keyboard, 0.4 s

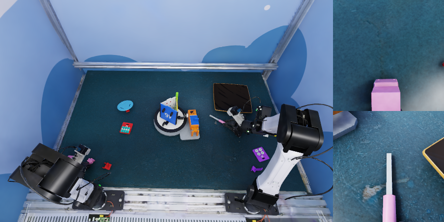R 307 834 495, -68 55 49, 59 1 81, 11. L -362 833 275, 33 79 52, 86 -2 -52, 9. Camera 847, 0 82 57, 100 0 0

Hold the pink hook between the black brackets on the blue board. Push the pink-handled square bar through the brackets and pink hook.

R> r20 s1 x11 L> a1 r20 s2 x9
